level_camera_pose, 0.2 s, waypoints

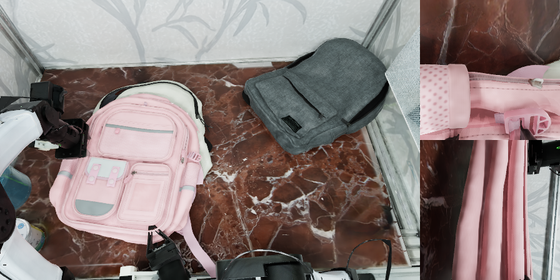R -146 725 144, -46 13 88, -7 -99 11, 42. L -363 719 380, 8 97 22, -4 -22 98, 42. Camera 789, -2 87 48, 100 2 0
R463681286454513588493401511042 L409680345508597522496478598042

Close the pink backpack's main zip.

R463681286454512588493401511001 L408676349498594535475466591032
